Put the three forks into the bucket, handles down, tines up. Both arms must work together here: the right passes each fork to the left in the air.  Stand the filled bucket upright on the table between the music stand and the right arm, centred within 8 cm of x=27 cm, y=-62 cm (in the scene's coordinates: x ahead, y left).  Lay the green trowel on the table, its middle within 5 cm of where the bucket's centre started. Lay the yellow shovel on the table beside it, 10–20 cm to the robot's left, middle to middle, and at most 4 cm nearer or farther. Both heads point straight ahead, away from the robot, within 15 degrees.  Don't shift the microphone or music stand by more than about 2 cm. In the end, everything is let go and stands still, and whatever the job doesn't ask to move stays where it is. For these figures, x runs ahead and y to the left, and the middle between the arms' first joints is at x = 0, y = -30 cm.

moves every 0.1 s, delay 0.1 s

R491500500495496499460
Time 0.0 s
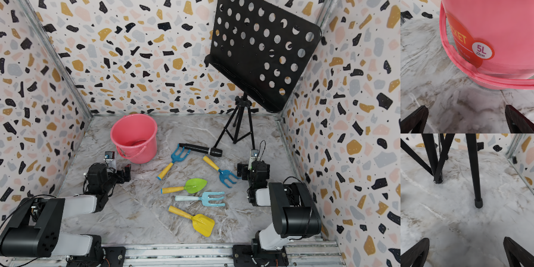C550 R565706376516544588599487489091 L411706373502549587600501497092

R482500500490491498460
R475498501486487497477
R469495502485484496500
R466499499482482495500
R464505494478481495500
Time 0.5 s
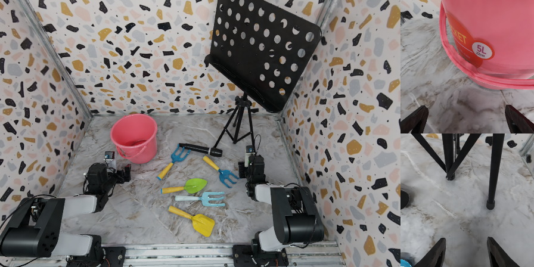C550 R558705378506555583599484503050 L411706373502549587600501497092

R464507492477480495500
R464506491477480495500
R465507490476480495500
R464510488475480494500
R465512487474480494500
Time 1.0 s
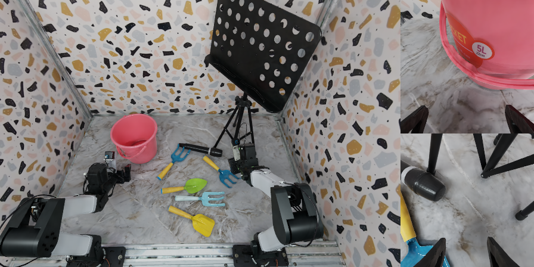C550 R544704379492573568594482530050 L411706373502549587600501497092

R465511485475480494500
R467510485475481495500
R469508484476481495500
R479507485482486496500
R482506484484488497500
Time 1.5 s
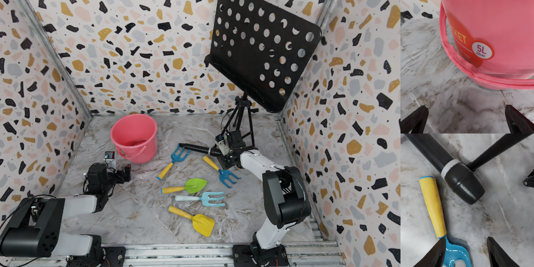C550 R532705379485588545584487553050 L411706373502549587600501497092

R484506484485489497500
R485504489487490498500
R485503491488490498500
R487502489489491498500
R487502490490492498500
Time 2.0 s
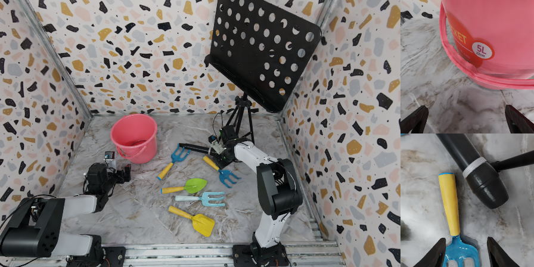C550 R527706378484593533578492562050 L411706373502549587600501497092

R487502490490492499500
R488502491490493499500
R491502492492494499500
R491502491493494500500
R491502490493494500500
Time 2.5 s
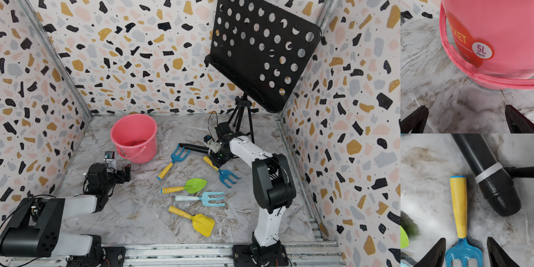C550 R524706377484595525574495567050 L411706373502549587600501497092

R492501492494495500500
R493501494495496500500
R495501494496497500500
R496501494496498500500
R496501494497498500500
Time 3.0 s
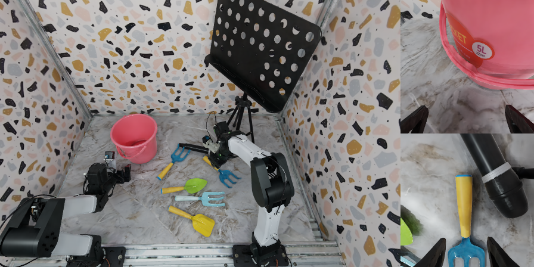C550 R523706377483596522572497569050 L411706373502549587600501497092

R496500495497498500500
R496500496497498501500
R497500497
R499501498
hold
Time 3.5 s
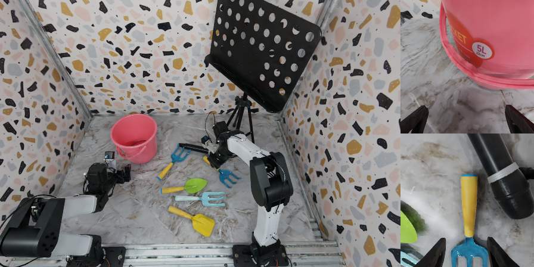C550 R522706375483597519571499570050 L411706373502549587600501497092

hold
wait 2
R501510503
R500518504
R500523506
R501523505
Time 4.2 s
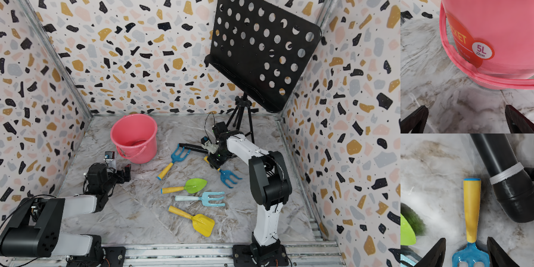C550 R522709376482597518571500571050 L411706373502549587600501497092

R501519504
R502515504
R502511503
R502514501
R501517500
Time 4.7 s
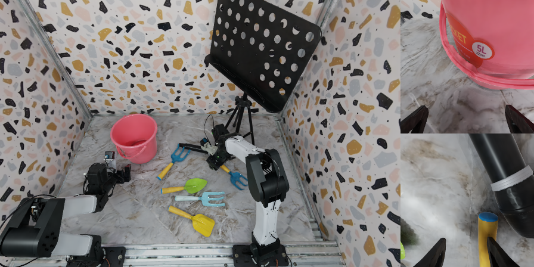C550 R521712378482596520571499571050 L411706373502549587600501497092

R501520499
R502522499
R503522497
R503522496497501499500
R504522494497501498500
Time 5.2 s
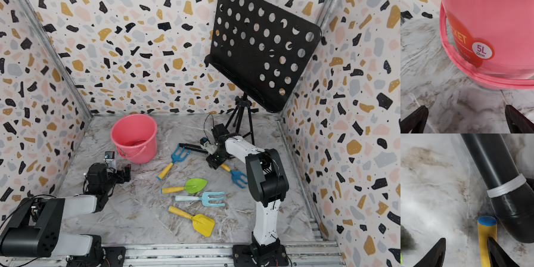C550 R521712380481596523571497571050 L411706373502549587600501497092

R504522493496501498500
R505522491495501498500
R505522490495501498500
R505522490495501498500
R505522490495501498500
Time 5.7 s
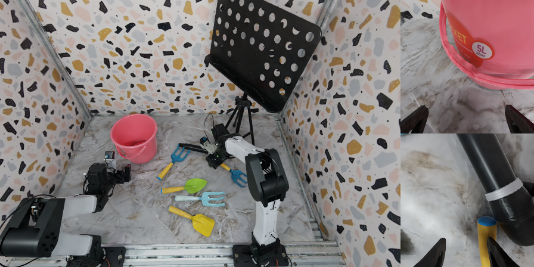C550 R520712381480595524571497571050 L411706373502549587600501497092

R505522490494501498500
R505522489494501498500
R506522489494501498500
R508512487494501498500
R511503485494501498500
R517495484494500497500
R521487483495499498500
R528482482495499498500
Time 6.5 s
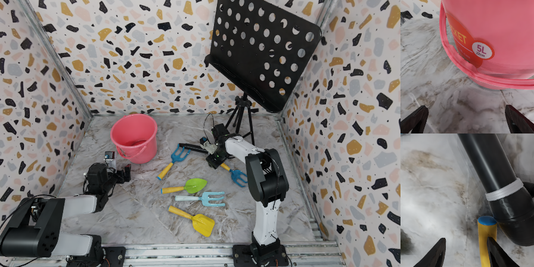C550 R522712379481596521570498572050 L411706373502549587600501497092

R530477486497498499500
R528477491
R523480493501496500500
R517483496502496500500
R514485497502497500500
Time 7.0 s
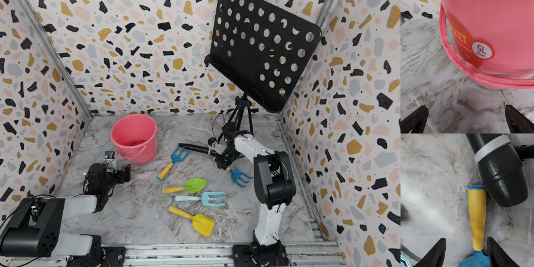C550 R532708375482597516568500573050 L411706373502549587600501497092

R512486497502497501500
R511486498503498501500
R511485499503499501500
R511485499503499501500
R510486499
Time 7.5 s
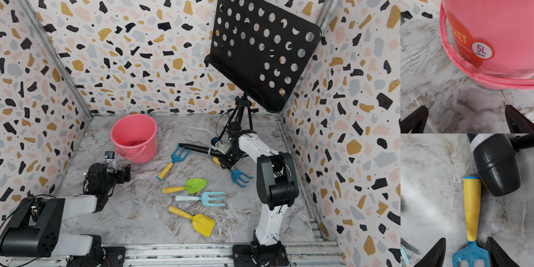C550 R535707375481597516566500575050 L411706373502549587600501497092

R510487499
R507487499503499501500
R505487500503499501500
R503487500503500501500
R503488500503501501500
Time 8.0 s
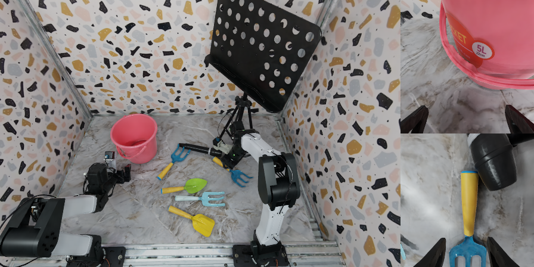C550 R537706375481597515565501576050 L411706373502549587600501497092

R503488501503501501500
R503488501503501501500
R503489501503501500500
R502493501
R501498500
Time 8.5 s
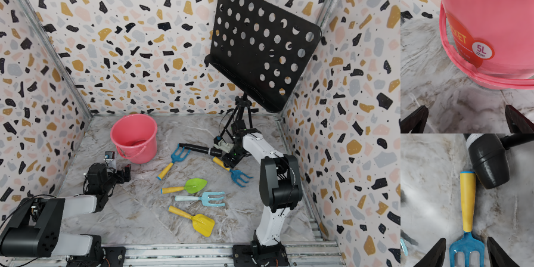C550 R537703375481596518565499576050 L411706373502549587600501497092

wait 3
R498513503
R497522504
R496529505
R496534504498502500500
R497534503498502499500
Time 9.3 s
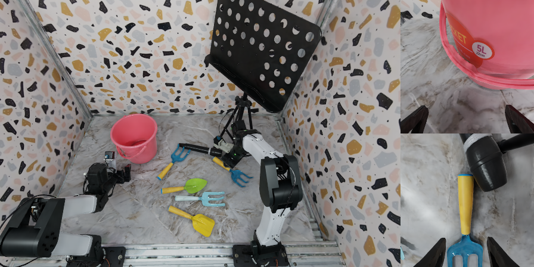C550 R537707376480596519565498576050 L411706373502549587600501497092

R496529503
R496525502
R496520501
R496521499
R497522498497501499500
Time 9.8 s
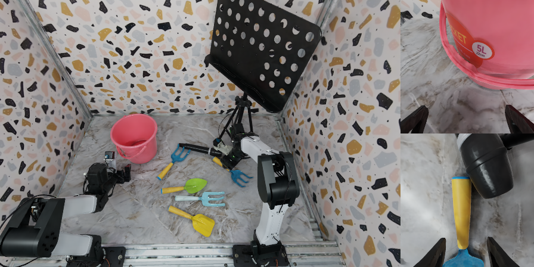C550 R536711378480596521566497575050 L411706373502549587600501497092

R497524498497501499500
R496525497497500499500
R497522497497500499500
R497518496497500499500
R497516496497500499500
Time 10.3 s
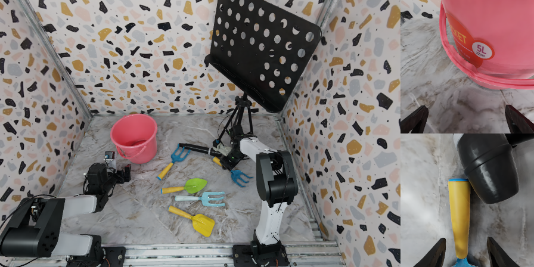C550 R536714378480596521567498575050 L411706373502549587600501497092

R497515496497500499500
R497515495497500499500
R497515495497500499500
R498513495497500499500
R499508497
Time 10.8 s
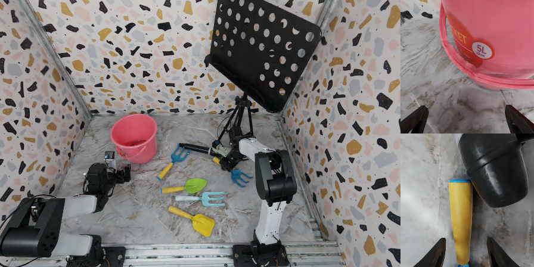C550 R536716378480596519566499575050 L411706373502549587600501497092

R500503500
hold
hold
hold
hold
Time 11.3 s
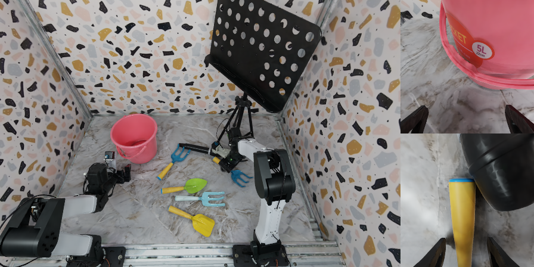C550 R535718378481596519567499575050 L411706373502549587600501497092

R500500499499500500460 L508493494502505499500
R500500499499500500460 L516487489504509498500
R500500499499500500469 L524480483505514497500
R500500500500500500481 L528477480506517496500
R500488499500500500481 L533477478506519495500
